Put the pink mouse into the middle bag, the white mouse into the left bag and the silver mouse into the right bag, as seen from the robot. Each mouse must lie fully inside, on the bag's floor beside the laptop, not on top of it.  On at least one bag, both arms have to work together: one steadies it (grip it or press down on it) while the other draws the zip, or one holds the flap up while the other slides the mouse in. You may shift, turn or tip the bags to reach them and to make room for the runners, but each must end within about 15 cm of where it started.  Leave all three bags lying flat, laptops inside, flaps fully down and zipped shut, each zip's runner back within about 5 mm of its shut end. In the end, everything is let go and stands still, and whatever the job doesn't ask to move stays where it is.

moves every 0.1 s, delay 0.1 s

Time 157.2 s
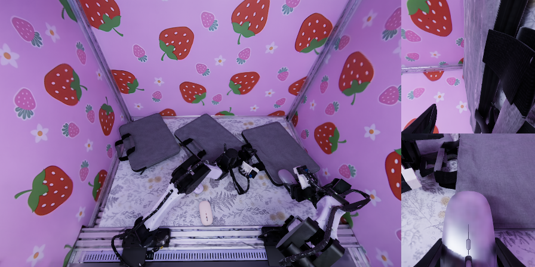C550 R601695338474565571594501533058 L570704382589518543484598492074

L500500500500500500488
L500500500500500500488
L500500500500500500488
L501500500500500500488
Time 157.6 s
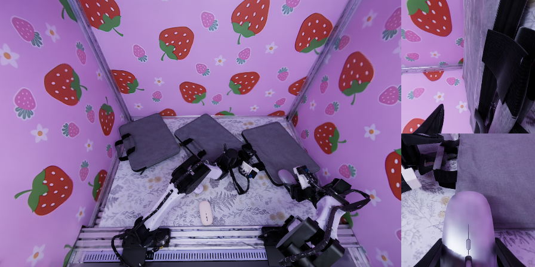C550 R601696338474565571594501533058 L570704382589518543483598492056

L501499500500500499488
L501499501500500499488
L501499501500500499488
L501499501500500499488
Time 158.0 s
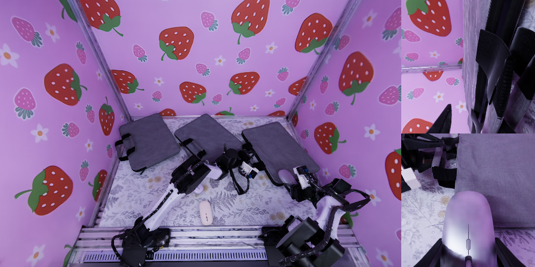C550 R601696338474566571594501533058 L570705382588519543483598492038

L501499500500500499488
L501499501500500499488
L501499501500500499488
L501499501500500499488
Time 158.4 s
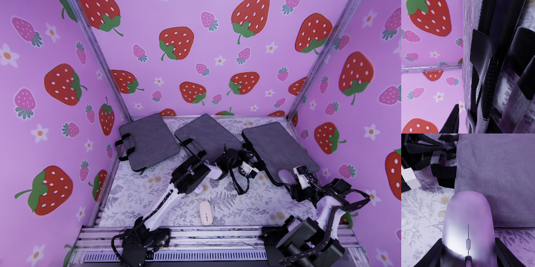C550 R601696338474566571594501533058 L570705382589518543483598492020

L501499500500500499489
L501499500500500499491
L501499501500500499493
L501500501500500500495
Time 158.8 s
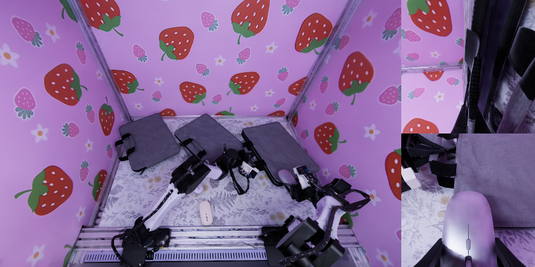C550 R601696338474566571594501533058 L570703382589516543485599495006

L500505500497500501495
L499508500496499502495
L499508500496499502495
L499508500496499502504
R503505487 L499508500496499502500
R506510473 L499508500497499502500
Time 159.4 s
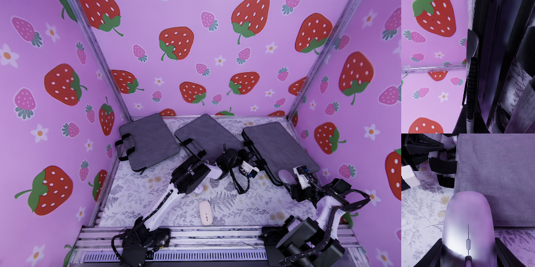C550 R602696337476566571595501532058 L570702382589515543485599496006

R505514463 L498508500497499502500
R495519467502494501500 L498508500497499502500
R487520476503491501500 L498508500497499502500
R484516486505490501500 L498508500497499502500
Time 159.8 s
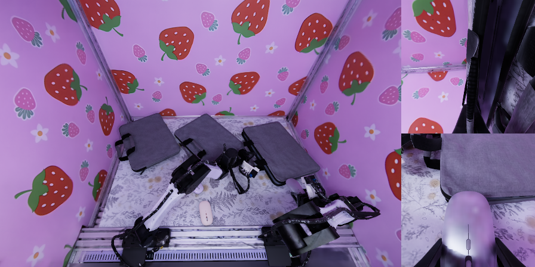C550 R609701326481569570597500526058 L570702382589515543485599495006

R482517494505492502500 L499504500497499501500
R483515499505494502500 L499501500497500501500
R485515502504495502500 L499499500
R489513502504497502500 L499497500
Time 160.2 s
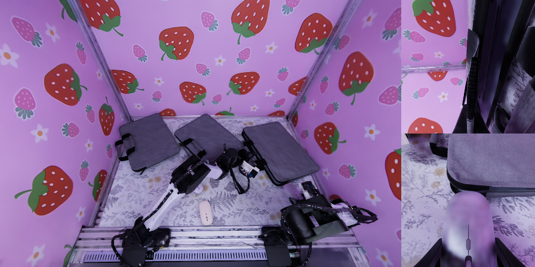C550 R606707324477568569595500531058 L570702382589515543485599495006

R491511503504498502500 L500496499
R490507503504499502500 L500493499
R490504503504499503500 L500490500
R490501503504499503500 L500489500498500500500
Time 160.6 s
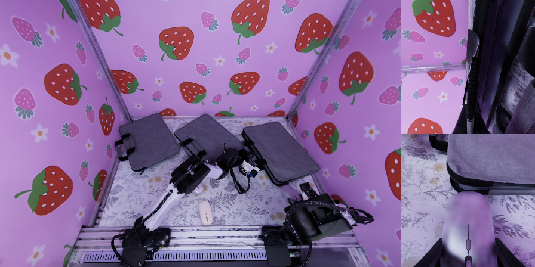C550 R607709324478568570595498532058 L570701383589516543485599495006

R489500502503499504500 L500488500
R488500502503499504500 L500489500
R488500502503499505500 L500490500
R489500502503499504500 L500490499
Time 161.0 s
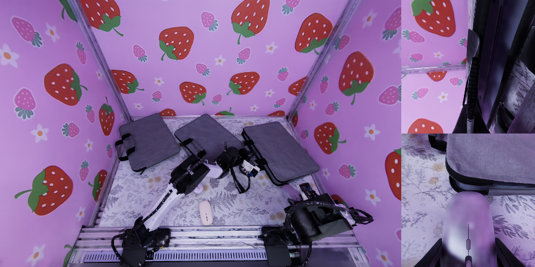C550 R606710324477567570595498532058 L570701383589517543484598494006

R492500501502499503500 L500491499
R495500501 L500491500
R497500500 L500492500
R498500500 L500493500
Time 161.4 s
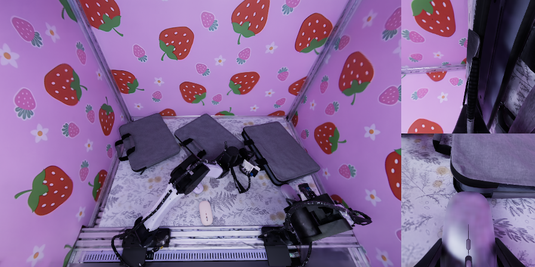C550 R605709325476565572595499532058 L570700383589518543483598494006

L500494499
L500495499
L500495499
L500496499
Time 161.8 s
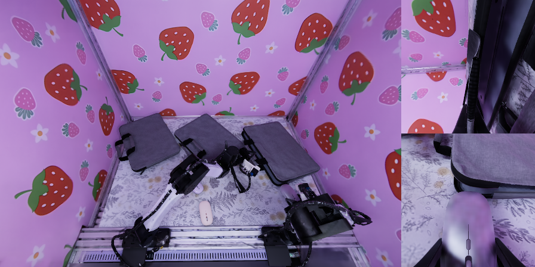C550 R604709325475565572595500532058 L570699383589518543483598493006

L500496499
L500497500
L500497500
L500498499
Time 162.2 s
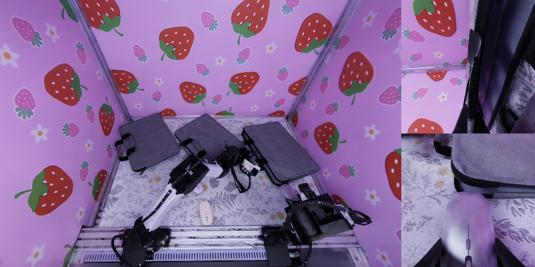C550 R604709325475565572595500533058 L570699383589518543484598493006

L500498499
L500498499
L500498500
L500498500
L500498500
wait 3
L503485501502500498500
L506473501502500497500
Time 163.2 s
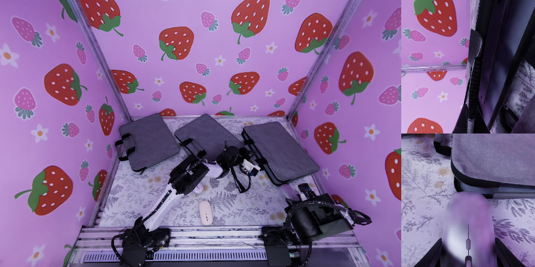C550 R604709325475565572595500533058 L570699382589517543485598492006

L509461503503500497500
L512450505504499496500
L516445506504500495500
L518445507505500494500
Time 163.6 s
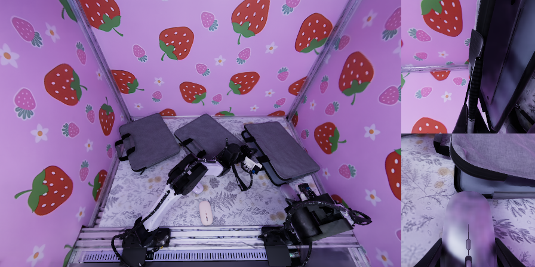C550 R604709325475565572595500533058 L572689383589515543487599493006

L519450507504500495500
L519456507504500497500
L520459508504499498500
L521461508504499498500
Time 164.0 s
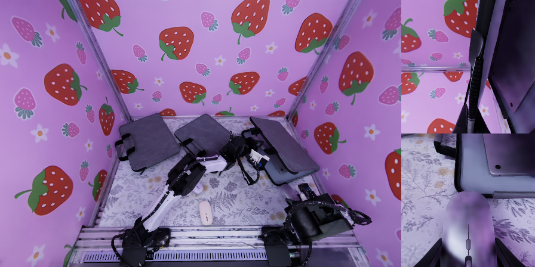C550 R604709325475565572595500533058 L578675385590509543493600494006

L523462509505499497500
L525467510505499497500
L519484509504499499500
L512498507504498501500
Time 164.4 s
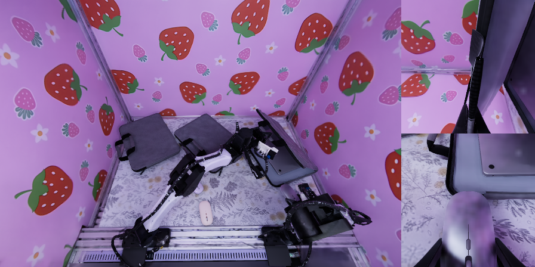C550 R604709325475565572595500533058 L584662387590505543497600494006

L507502504505499501500
L507500502506500500500
L507500502506500499500
L507500502506500499500
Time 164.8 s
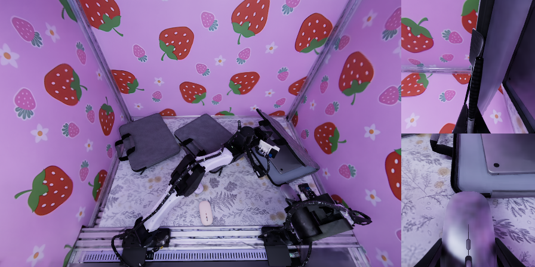C550 R604709325475565572595500533058 L584663388590507544496600494006

L506500502506500499500
L504499501505500499500
L501497501504500499500
L500496500503500500500
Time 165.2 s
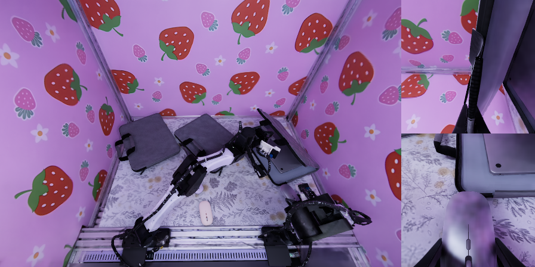C550 R604709325475565572595500533058 L586664388590506544496600496006

L500496500503500500500
L500497500503500500500
L500497500503500500500
L500497500
L500497500
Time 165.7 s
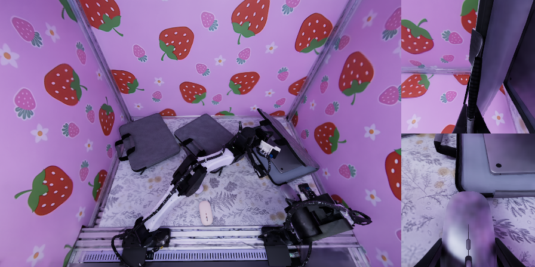C550 R604709325475565572595500533058 L586664388590505544496600497006

L500497500
L500497500
L500497500
R496500511 L500497500
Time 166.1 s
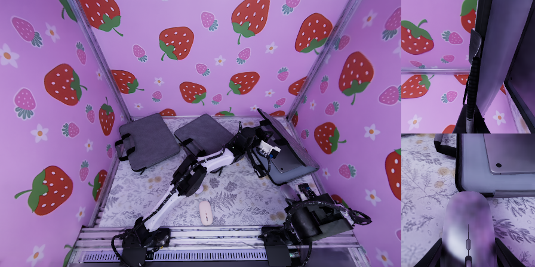C550 R604710325475565571595500533058 L586664388590505544495600498006

R491501523 L500497500
R489501532 L500497500
R491503534501505501500 L500497500
R499503535500508502500 L500497500
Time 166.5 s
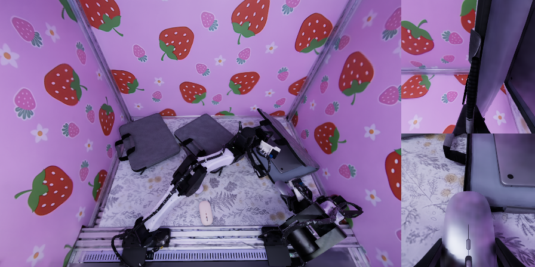C550 R597710332470566569592500540058 L586664388590505544495600498006

R504502537501510501500 L500497500
R508500538502510499500 L500497500
R509499539503509498500 L500498500
R510498538504509497500 L500497500
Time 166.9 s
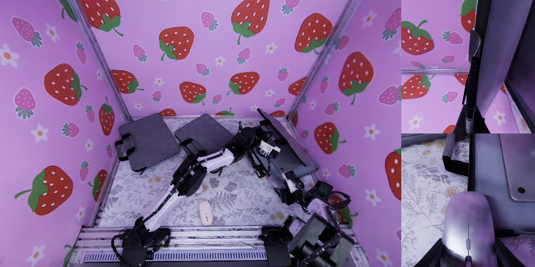C550 R594711341469567567592504539058 L586664388590505544495600498006

R511496535505508497500 L500497500
R512493532506507496500 L500498500
R514490526508506495500 L500498500
R513489525508504494500 L500498500
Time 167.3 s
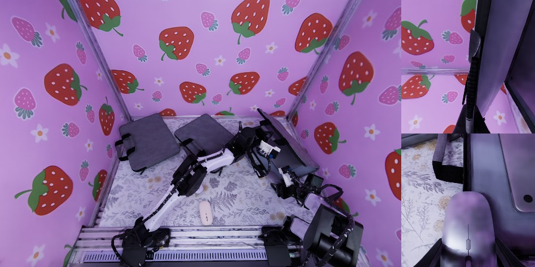C550 R593714347470569565593508535058 L586664388590505544495600498006

R512487525508503494500 L500498500
R510487525508502494500 L500498500
R510487524508502494500 L500498500
R510487524508502495500 L500498500
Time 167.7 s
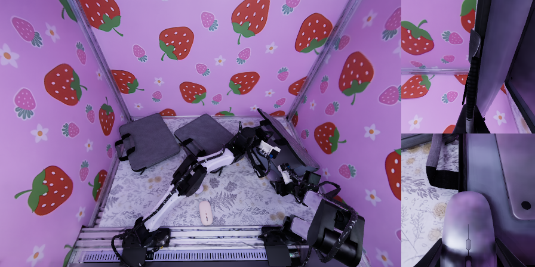C550 R593714350471570566594507534058 L586664388590505544495600498006

R509488523508502495500 L500498500
R509487522508502495500 L500498500
R509487519508502495500
R510487517508502495500
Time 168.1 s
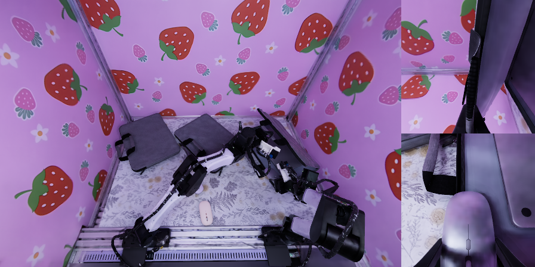C550 R593714352471570566594507533058 L586664388590505544495600498006

R510487516508501495500 L500498500
R509488515508501495500
R509487514508501495500
R509487514508500495500
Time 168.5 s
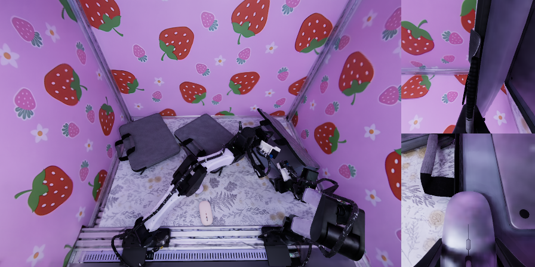C550 R594714353472569567594507532058 L586664388590505544495600498006

R508489512507500496500
R506491510506500496500
R503495505504500497500
R502498502
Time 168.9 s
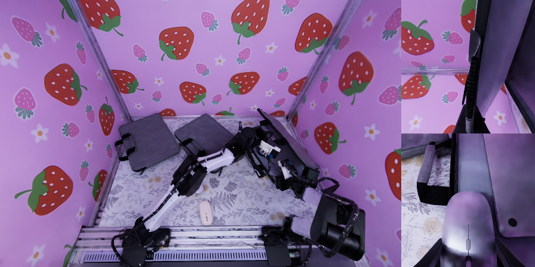C550 R595711356475566571595501532058 L586664388590505544495600498006

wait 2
R499501498
R499501498
R499501498
R499501498
R499502498
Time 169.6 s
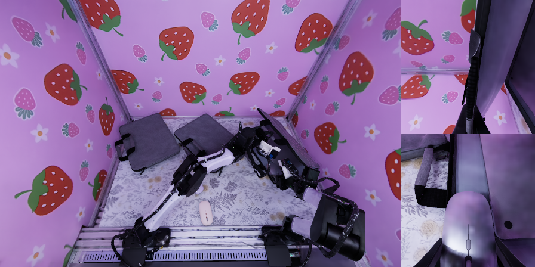C550 R596711357476566571595500532058 L586664388590505544495600498006

R499502498
R499502498
R501505501499498501500
R503508504499497501500
R503508505499496501500
R503504507501497501500
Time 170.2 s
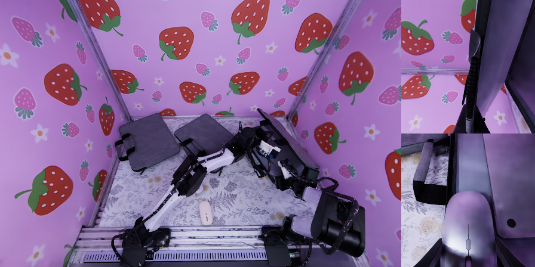C550 R596715355474569568594502533058 L586664388590505544495600498006

R503498510504497500500
R502497510505498501500
R501499509504498501500
R500501508504498501500
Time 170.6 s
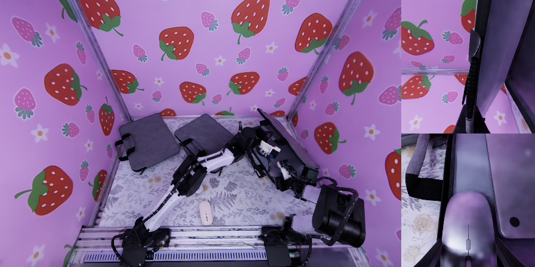C550 R597716357475568568594501534058 L586664388590505544495600498006

R500502506503498502500
R499501504503498502500
R498499503502498502500
R497499502502499502500
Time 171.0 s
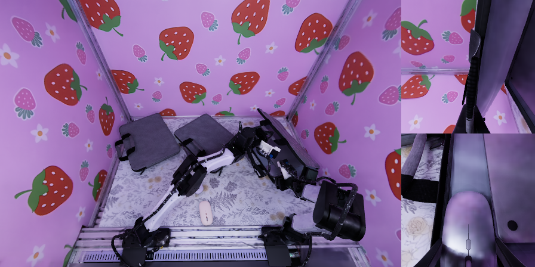C550 R597717358475568569594500535058 L586664388590505544495600498006

R497500501501499502500
R497500501501499502500
R497500500501499503500
R497501500
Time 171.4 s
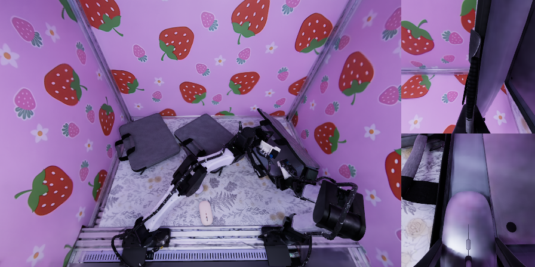C550 R597716358474566570594499535058 L586664388590505544495600498006

R497501499
R499501499
hold
hold
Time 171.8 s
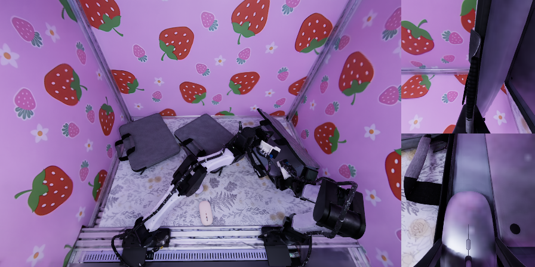C550 R596717358472566570593501536058 L586664388590505544495600498006

R500500499499501500514
R500500499499501500510
R501500499499500500506
hold
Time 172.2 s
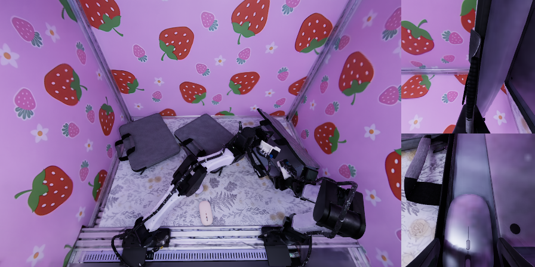C550 R596717358472566570593501536068 L586664388590505544495600498006

hold
hold
hold
R500493498
R500486497
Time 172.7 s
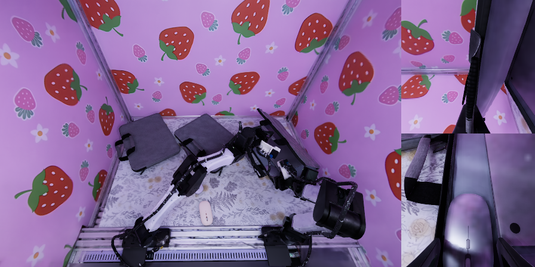C550 R596716358472566570593502536068 L586664388590505544495600498006

R502484491
R503485486
R502494476
R500499469
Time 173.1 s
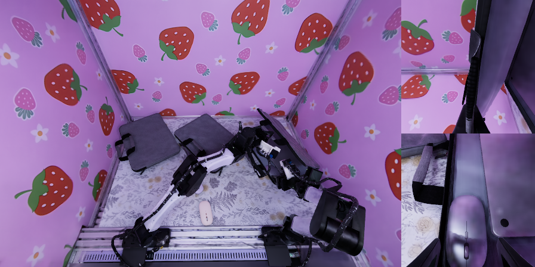C550 R599710355475565572594499534068 L586664388590505544495600498006

R498504464497498501500
R495507461497497502500
R496508457497496503500
R497507457497495503500
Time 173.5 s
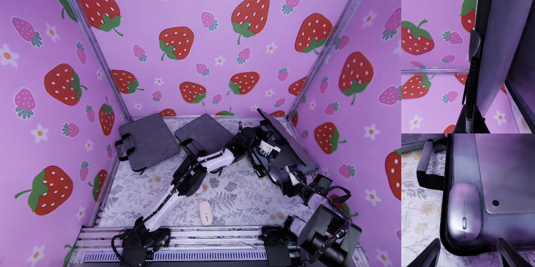C550 R602709345478565573595498530068 L586664388590505544495600498006

R495507460497494503500
R488505473498492503500
R489501480500491502500
R493498483501492502500
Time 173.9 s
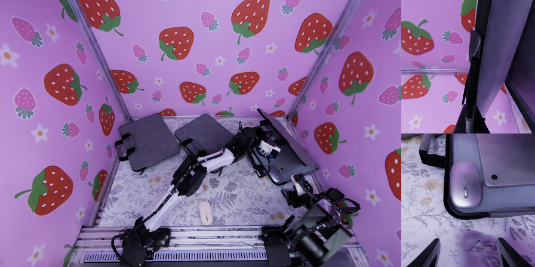C550 R603711335477567571595500531068 L586664388590505544495600498006

R498497484501495502500
R497497486501495501500
R494497489501494502500
R494496490501495502500
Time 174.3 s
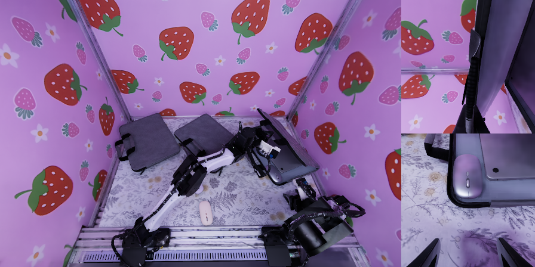C550 R605711330477567571595499532068 L586664388590505544495600498006

R495496491501496502500
R495497491501496502500
R495497491501497502500
R495497495501497503500
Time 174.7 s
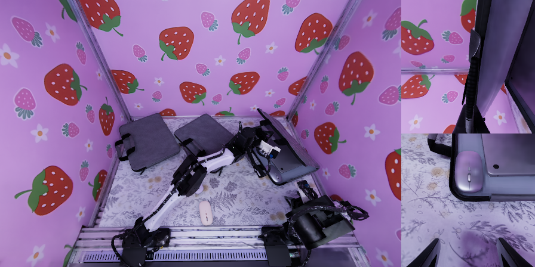C550 R606711327476567571594498533068 L586664388590505544495600498006

R494497497501497503500
R493497500501497503500
R494497500501498503500
R494497500501499504500
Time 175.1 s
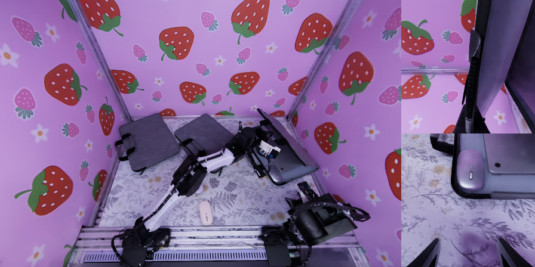C550 R606711327476567570594498535068 L586664388590505544495600498006

R494497500501499504500
R495497500500499503500
R497498500
hold
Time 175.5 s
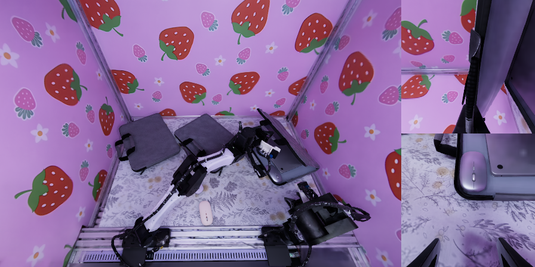C550 R605710327473566570593500536068 L586664388590505544495600498006

hold
hold
hold
hold
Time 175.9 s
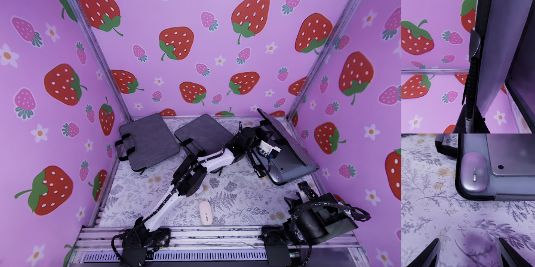C550 R605710327473566570593501536068 L586664388590505544495600498006

L492512497499500501500
L484524495499500502500
L477537492498500504500
L473546491496500508500
L474553491495501510500
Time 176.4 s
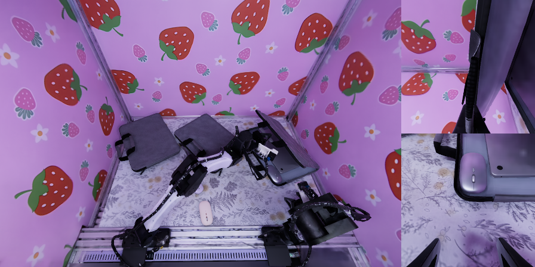C550 R605710327473566570593501536068 L582668386590501544499600500006

L475560492494501512500
L476567493494501513500
L477573493493501514500
L479576494493501516500
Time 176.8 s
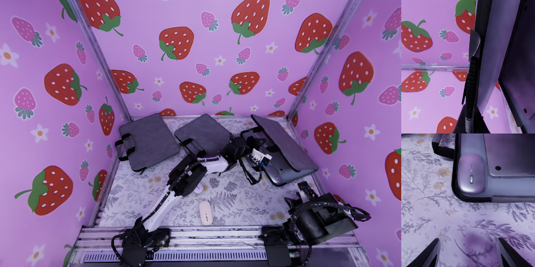C550 R605710327473566570593500536068 L577675384590501544499600500006

L480579494492501517500
L484572495492501517500
L485575496492501517500
L487571497492501517500
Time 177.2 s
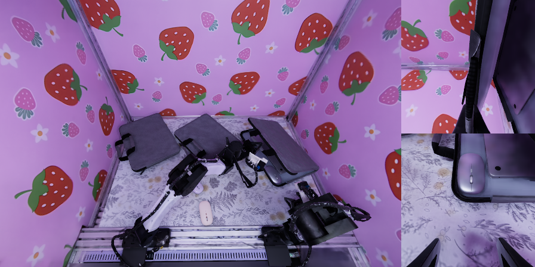C550 R605710327473566570593500536068 L575679383590501544499600500006

L486579496491501518500
L487578497491501518500
L487578497491501518500
L488577497491501518500
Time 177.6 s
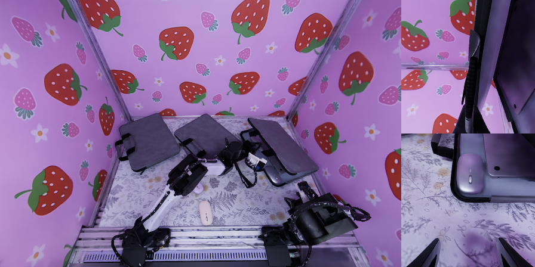C550 R605710327473566570593500536068 L574680383590500544500600501006

L488577497490501519500
L488577497490501519500
L488577497490501519500
L489573497490501519500
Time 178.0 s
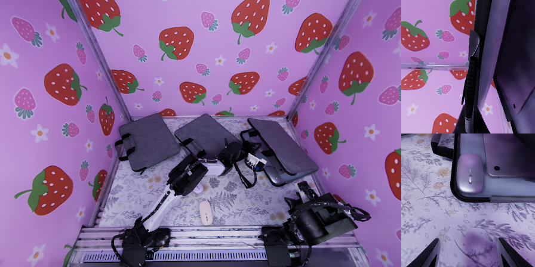C550 R605710327473566570593500536068 L573682383590501544499600501006

R499488502 L491574497490500518500
R497476505 L493568496491500516500
R495469509 L496549495492499512540
R492470511499501505500 L498529495493500508540
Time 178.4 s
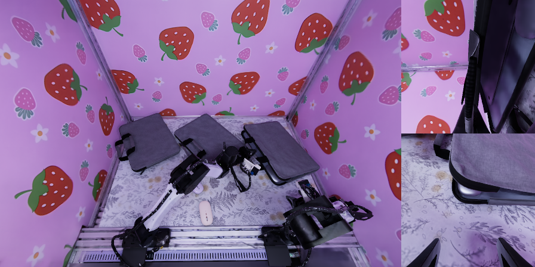C550 R606704329477566572593492537068 L570700383589514543487599495020

R494481520498503509494 L500513496496500505540
R500489530497504509494 L501504497498500504540
R507494538497505507488 L501504497498500504540
R517496543498507504488 L501504497498500504523
